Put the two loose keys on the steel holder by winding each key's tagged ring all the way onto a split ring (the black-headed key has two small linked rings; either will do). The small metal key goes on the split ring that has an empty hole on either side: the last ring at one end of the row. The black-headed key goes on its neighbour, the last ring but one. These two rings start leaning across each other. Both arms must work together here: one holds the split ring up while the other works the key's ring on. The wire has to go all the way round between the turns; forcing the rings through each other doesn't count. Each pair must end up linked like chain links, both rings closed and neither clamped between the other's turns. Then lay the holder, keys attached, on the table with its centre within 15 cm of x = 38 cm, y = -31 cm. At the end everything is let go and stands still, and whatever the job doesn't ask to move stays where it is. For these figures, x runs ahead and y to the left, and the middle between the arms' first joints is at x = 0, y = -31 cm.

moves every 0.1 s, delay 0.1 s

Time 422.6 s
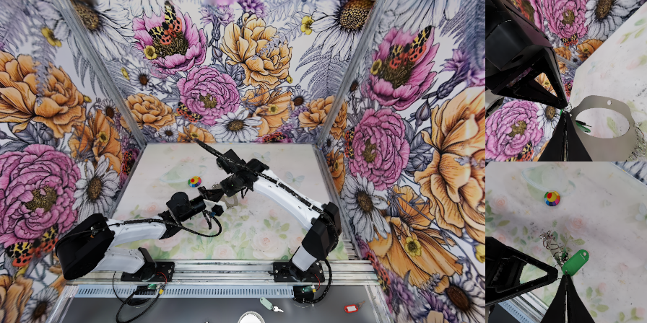C550 R485666354469588535579504561002 L480667353581504558524588460002

R501504499
R500503500
L500498500
L500497500
L500497500
R500501501498500497500 L500497500504500501499
R500501501497500496500 L500497501507500503499
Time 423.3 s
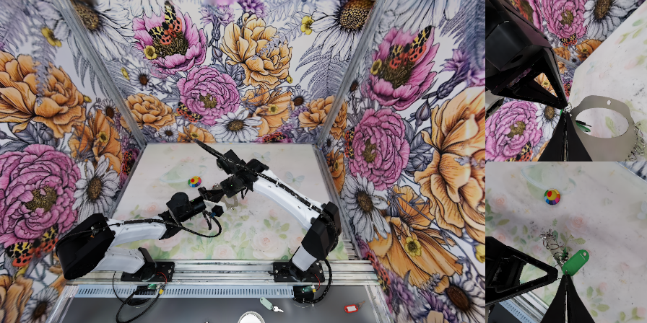C550 R485667354469589534579504561002 L480667352582505557523588460002

R500501501495500495500 L500496501510500505499
R500499501495500495500 L500494500512500506499
R500498501495500495500 L501492499514501507499
R500498501495500495500 L501492499514501507499
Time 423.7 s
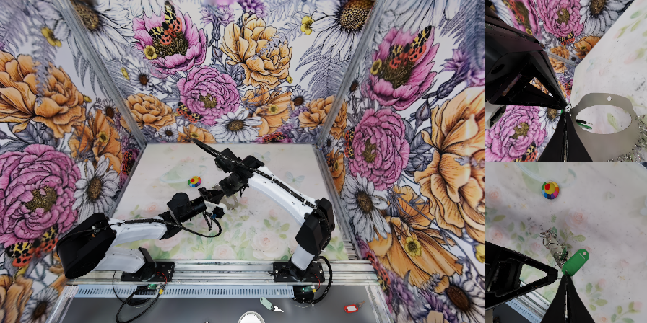C550 R485668354474592529579503561002 L479669352581506558518592465002

R500498501494500495500 L501493499514501507499
R500499501494500494500 L501492499514501507499
R500499500496500496500 L501492499511501505499
L501492499508501503499
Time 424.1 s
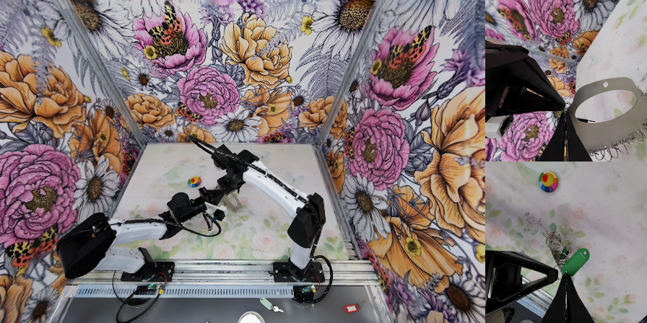C550 R484668354479595523580503560002 L479669353581506558510596475002

R500498500 L501491499506501500499
R500497501 L501491499505501499499
R500497501 L501491499504501498499
R500497501 L501491499503501498499
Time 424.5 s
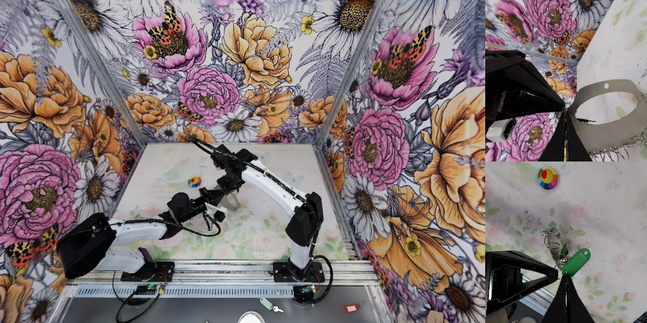C550 R484668354480596522580503560002 L480669352581507558507597479002

R500497501 L501491499503500498499
R499497502 L500491499503500498499
R499497502 L500491500503500498499
R499497502 L499491501502500497499
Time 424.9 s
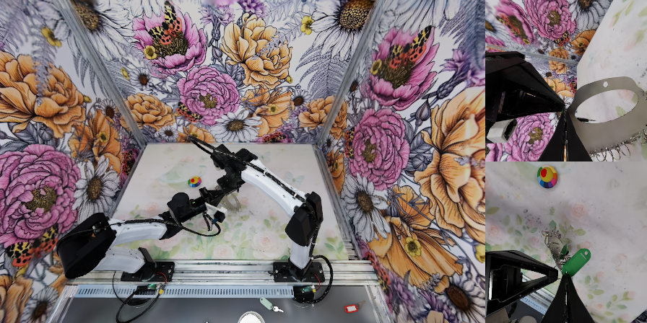C550 R485668354481596521580502560002 L480669352582507557507598479002

R499497502 L500491500502500497499
R499497501 L500491500502500497499
R499498501 L500491500502500497499
R499498501 L500492500502500497499
R498498502500500500500 L500492500505500500499
R498499502498500499500 L500492500509500503499
R498499502497500498500 L500492500512500505499
